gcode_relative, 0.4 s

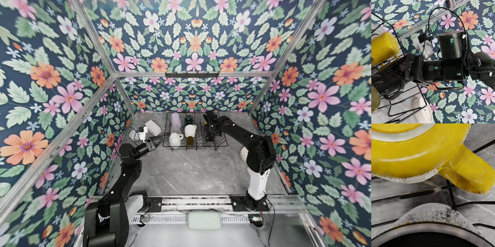R 437 -136 107, 42 -12 -90, -23 -97 2, 82. L 293 197 252, 56 -83 5, -42 -23 88, 94. Camera -48 64 801, 63 0 -77, -1 -100 0

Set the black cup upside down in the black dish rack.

T1 G91 G1 X0.4 Y0.2 Z-11.5 A-0.1 B0.2 C0.1 S41.3
T2 G91 G1 X0.0 Y0.0 Z0.0 A0.0 B0.0 C0.0 S95.0
